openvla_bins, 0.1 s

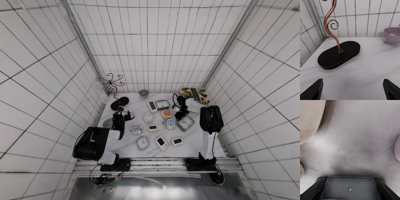R 301 175 863, 6 71 70, 81 -44 38, 84. L -250 108 807, -17 -54 82, 99 -7 16, 93. Camera 800, 0 -65 -76

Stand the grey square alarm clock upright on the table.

128 121 120 128 128 128 118 128 128 128 128 128 128 255
